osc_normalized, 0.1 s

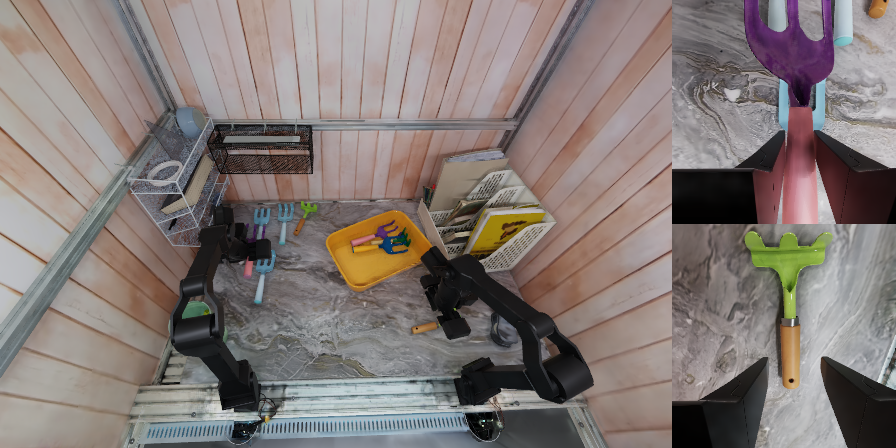R 187 -244 90, -8 -5 -100, -98 -17 9, 36. L 392 345 114, 37 -10 -93, 3 -99 12, 16. Camera -111 67 892, 63 -2 -77, -2 -100 0

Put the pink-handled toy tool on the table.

[0.000, 0.000, 0.000, 0.000, 0.000, 0.000, 0.14, -0.057, 0.071, -0.011, 0.012, 0.002, 0.058, 1.00]
